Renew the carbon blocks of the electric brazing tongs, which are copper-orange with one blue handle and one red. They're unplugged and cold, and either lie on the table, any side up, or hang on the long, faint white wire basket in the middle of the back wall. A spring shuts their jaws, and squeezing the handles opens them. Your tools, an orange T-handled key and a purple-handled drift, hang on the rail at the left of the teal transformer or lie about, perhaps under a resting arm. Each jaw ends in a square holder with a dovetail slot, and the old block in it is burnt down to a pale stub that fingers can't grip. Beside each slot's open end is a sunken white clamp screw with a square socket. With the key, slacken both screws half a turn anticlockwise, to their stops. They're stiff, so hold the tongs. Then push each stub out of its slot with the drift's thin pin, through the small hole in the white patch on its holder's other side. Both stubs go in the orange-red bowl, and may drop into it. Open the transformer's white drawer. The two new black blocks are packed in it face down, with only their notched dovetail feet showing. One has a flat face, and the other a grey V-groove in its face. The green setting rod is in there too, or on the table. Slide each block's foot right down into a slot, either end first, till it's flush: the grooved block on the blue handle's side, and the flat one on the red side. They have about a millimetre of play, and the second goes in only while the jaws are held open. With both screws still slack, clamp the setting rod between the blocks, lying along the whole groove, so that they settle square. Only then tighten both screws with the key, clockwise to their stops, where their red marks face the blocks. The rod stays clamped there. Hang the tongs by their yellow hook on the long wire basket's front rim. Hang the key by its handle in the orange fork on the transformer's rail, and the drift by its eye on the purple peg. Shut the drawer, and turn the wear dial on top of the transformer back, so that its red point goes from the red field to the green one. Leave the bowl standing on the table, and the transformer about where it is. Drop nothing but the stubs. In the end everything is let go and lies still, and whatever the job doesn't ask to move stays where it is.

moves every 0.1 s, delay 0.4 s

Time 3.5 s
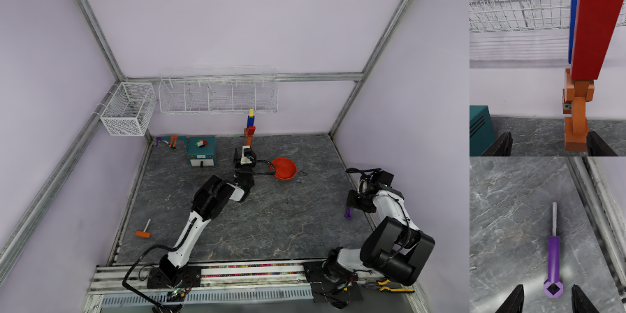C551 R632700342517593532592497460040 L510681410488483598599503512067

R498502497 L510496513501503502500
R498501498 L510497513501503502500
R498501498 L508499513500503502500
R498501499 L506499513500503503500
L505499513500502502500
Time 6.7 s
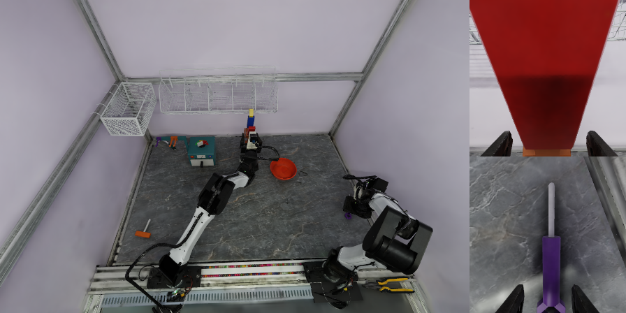C551 R633712341514595529591499459040 L518676429496478597600503505067

R503503502
R503500502 L498499501
R503500502 L498499501
R502500501 L498499501
hold
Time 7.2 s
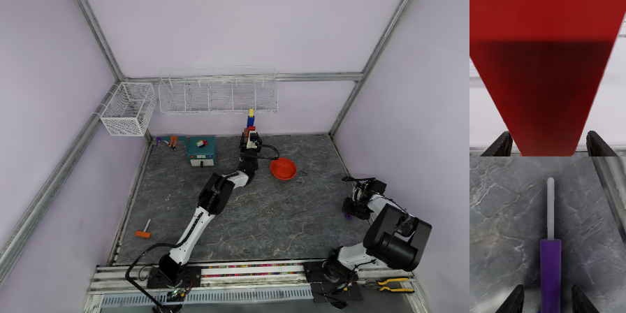C551 R633715341514595529591499459040 L518676430496479598600503505067

hold
hold
hold
hold
hold
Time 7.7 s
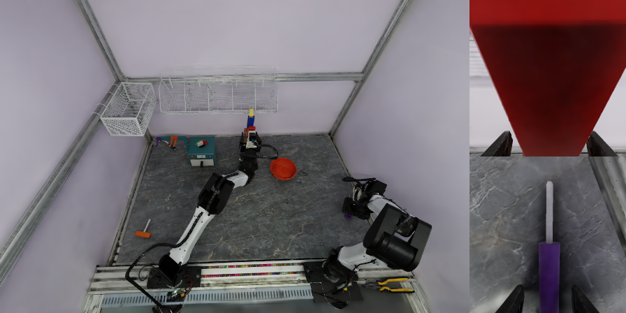C551 R634715341515594530592498460040 L518676430496479598600501505067

R500500500500500500460 L500500499500500500460
R500500500500500500460 L500500499500500500460
R500500500500500500482 L500500499500500500472
R500500500500501500485 L500500499500500501485
R500500500500500500485 L500500499500500501485
R500500500500500500485 L500500499500500500485
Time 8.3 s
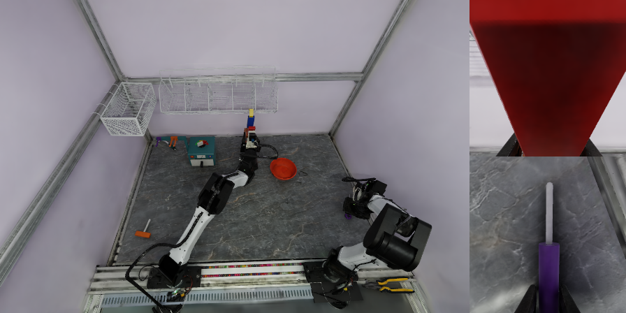C551 R634715341515594531592498460017 L518676430496479598600501505042

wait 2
R500496500
R500493500 L500499499
R500484500 L500495499
R500475500 L500491499
R501475501 L500491499
R502479503 L500484498
R501488501 L500479497
R501492500 L500476496
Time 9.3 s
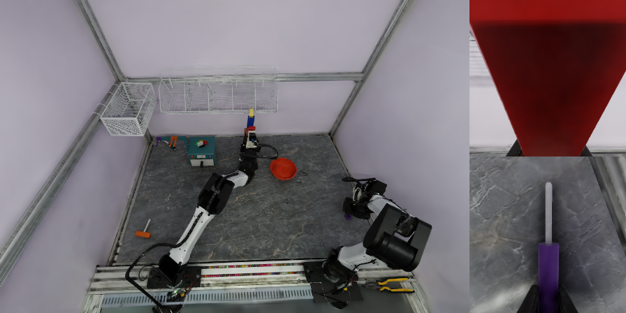C551 R633715341514594530592499460015 L518676430496479598600501505036

R502491502 L500472496
R502491503 L501469496
R503491503 L501467496
R503493503 L501464496
R501496502 L500462496
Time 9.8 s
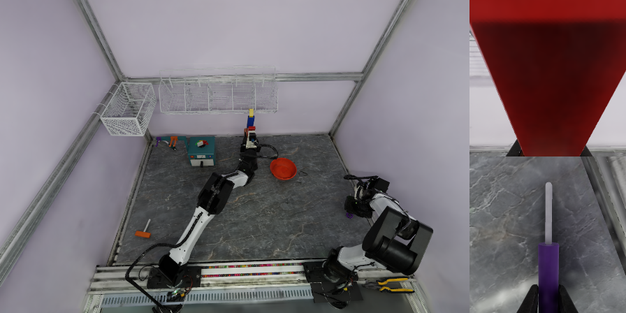C551 R633711340514595529592499460015 L518676430496480598600502505036

L499460496
L498461496503500499490
L498461496504499498490
L498462496504499498490
L498462496504500498490
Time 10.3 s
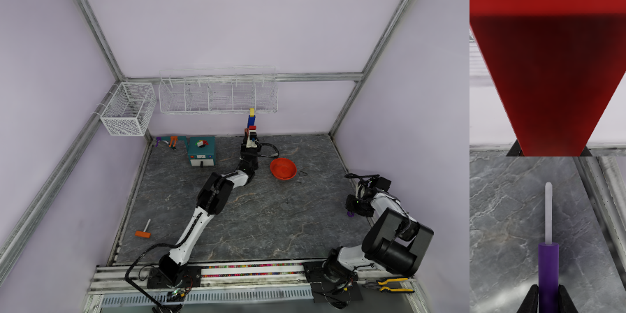C551 R634709341515594530592499460015 L518675430497482598600503504036

L498462496504500498490
L498462496504499498490
L499463496505500497490
L499467496506500497490
L500470496507501496490
L500476497506501496490
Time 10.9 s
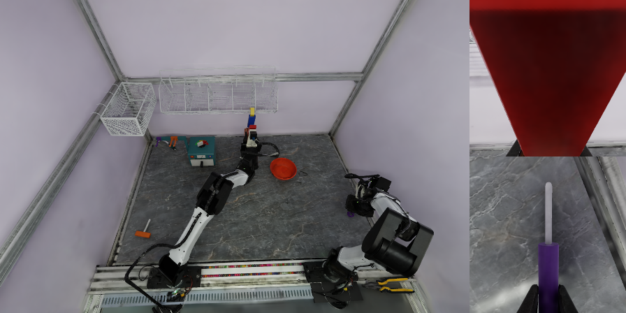C551 R634709341515594530592499460015 L518674429496484599600504504036

L500483498505501496490
L501488498505501496490
L501492499504500497490
L500493499503500497490
L500496500
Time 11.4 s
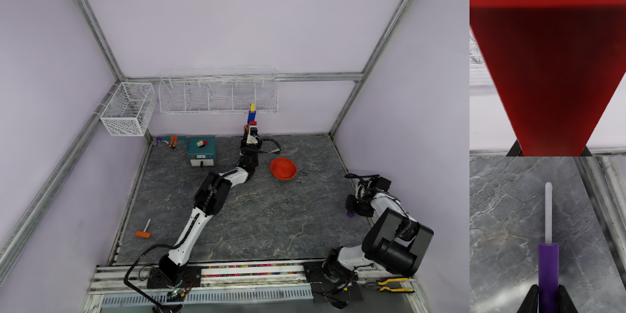C551 R634709341515594530592499460015 L518668429496483598600505505036

hold
hold
L500502501
L500505501
L500506501
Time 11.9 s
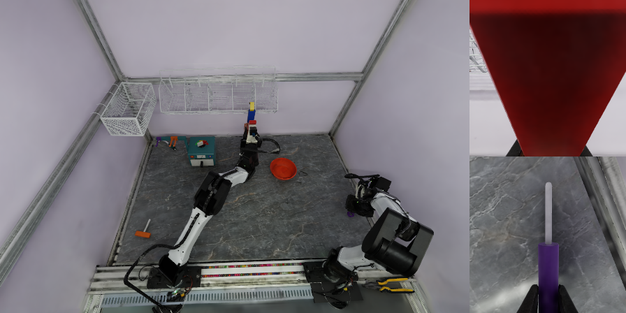C551 R634709341515594530592499460015 L518666429496480598600502505036

L500506501
L500506501
L500505501
L500505501
L501504487
L501503473
L499504459
L499496451
L497484460503499498490
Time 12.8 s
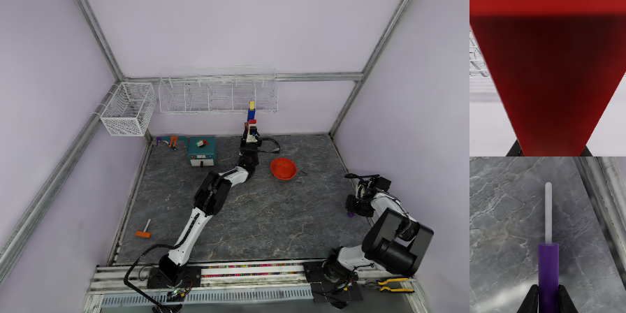C551 R634709341515594530592499460015 L518664429495479598600501505036

R491499501500497500490 L487481463498498497490
R481497503500493500490 L479486464492498498490
R467497504499487500490 L471496467486497500490
R456500502498483501490 L471504472482497500490
R455505497496483502490 L476513478481498501490
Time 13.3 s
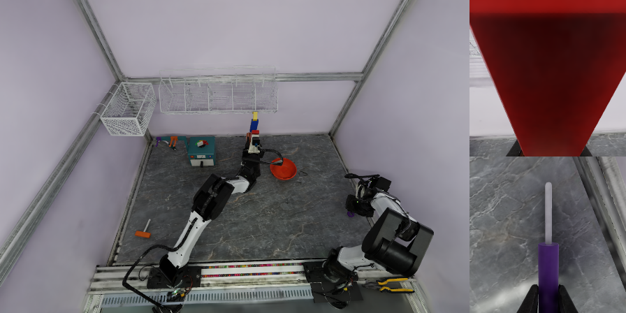C551 R634709341515594530592498460015 L520670416498484599600504502036

R453509493495482502490 L477524479477499503490
R452510493495482502490 L477530478474499505490
R454509494495482502490 L478531478475499506490
R455508494495482502490 L477529476474500506490
R455508494495482502490 L475529475474500506490
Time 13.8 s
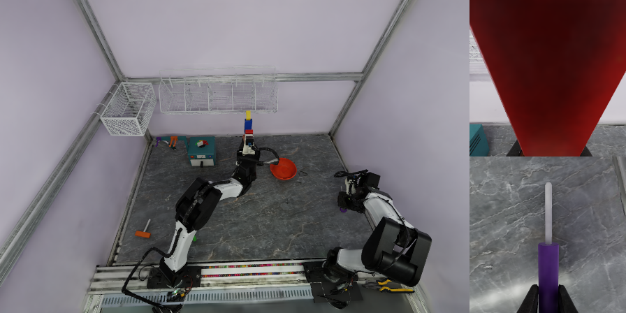C551 R622705345512592537597497476015 L513662403498495600600499502036

R457509493494483501490 L474531476474500506490
R456510493494482501490 L471532475474499506490
R456510493494482501490 L469534474473498507490
R460509493495484500490 L470534474474498507490
R459509494495483500490 L469531472474498507490
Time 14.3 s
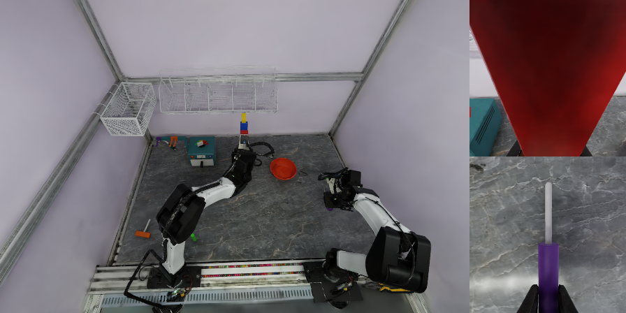C551 R605704347502592538600497501015 L508662395501518598600500499036

R459508496495483500490 L469527472474498507490
R462508497495484500490 L470521474476498506490
R461507500496484500490 L470517473477498506490
R459506501496483500490 L469517472476498505490
R461506501497483500490 L469518472477498506490
